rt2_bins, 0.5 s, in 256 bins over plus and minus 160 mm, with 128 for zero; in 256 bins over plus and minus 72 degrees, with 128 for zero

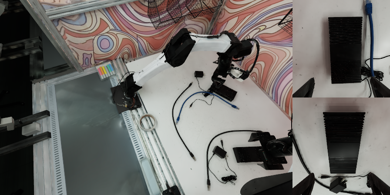R 399 -219 79, -2 0 -100, -35 -94 1, 91. L 503 153 69, 15 -28 -95, -87 -50 2, 91. Camera -62 -102 710, 18 44 -88, 92 -38 0

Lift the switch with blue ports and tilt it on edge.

0 132 127 100 128 125 128 0 134 116 107 128 125 131 0
